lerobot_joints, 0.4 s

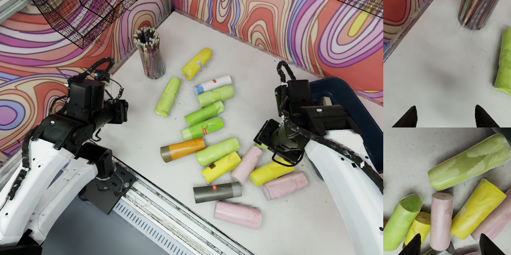R joints 37 105 91 -67 5 38, 312 -93 142, 17 2 -99, -2 -100 -3, 63. L joints 14 26 23 -45 -11 -11, 179 378 114, 60 33 -73, 49 -87 1, 60. Camera 42 -5 699, 32 22 -92, 55 -84 -1
{"right_j1.pos": 36.7, "right_j2.pos": 105.3, "right_j3.pos": 90.8, "right_j4.pos": -66.9, "right_j5.pos": 5.4, "right_j6.pos": 37.6, "right_grip.pos": 68, "left_j1.pos": 13.7, "left_j2.pos": 25.8, "left_j3.pos": 23.0, "left_j4.pos": -45.1, "left_j5.pos": -11.1, "left_j6.pos": -11.3, "left_grip.pos": 64}

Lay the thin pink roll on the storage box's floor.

{"right_j1.pos": 41.1, "right_j2.pos": 108.5, "right_j3.pos": 88.6, "right_j4.pos": -66.3, "right_j5.pos": 3.7, "right_j6.pos": 45.6, "right_grip.pos": 69, "left_j1.pos": 13.7, "left_j2.pos": 25.8, "left_j3.pos": 23.0, "left_j4.pos": -45.1, "left_j5.pos": -11.1, "left_j6.pos": -11.3, "left_grip.pos": 66}
